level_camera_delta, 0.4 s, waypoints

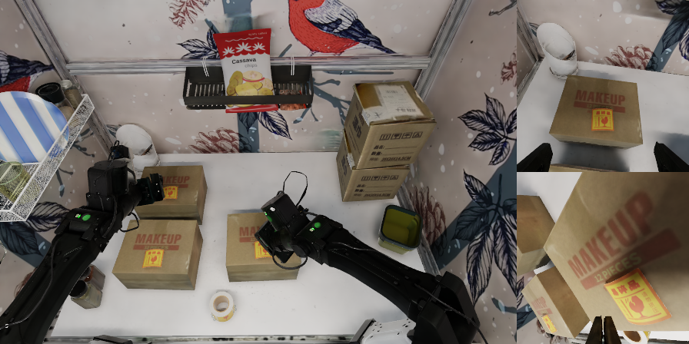R 4 728 376, -44 82 37, 63 58 -52, 0. L -312 605 487, -1 52 86, 99 -11 9, 82. Camera 909, -1 76 65, 100 1 0

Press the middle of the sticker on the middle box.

R502503498498500499500 L501500501500500500498
